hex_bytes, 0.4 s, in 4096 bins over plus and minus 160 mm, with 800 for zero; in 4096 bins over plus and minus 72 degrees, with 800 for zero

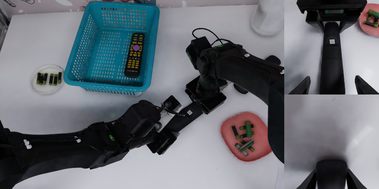R 160 709 339, 0 100 -1, 60 0 -80, 47. L 48 667 257, 60 67 44, 60 -1 -80, 71. Camera 724, -3 88 47, 100 3 0

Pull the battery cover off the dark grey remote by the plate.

8067FD7FD801801804FB87B47FC8A07FE7FD7FD2A8
